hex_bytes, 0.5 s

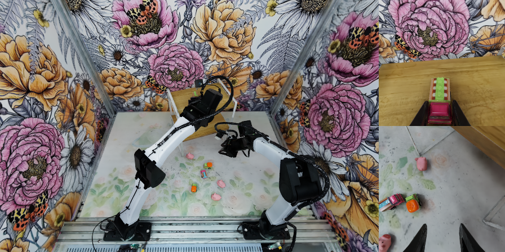R 182 780 495, -57 77 28, 43 0 90, 44. L 37 536 622, -18 32 93, 98 -2 20, 27. Camera 893, 1 77 64, 100 -1 0

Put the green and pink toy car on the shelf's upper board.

80080080080080080083F8057FD7FA80F7F3803824
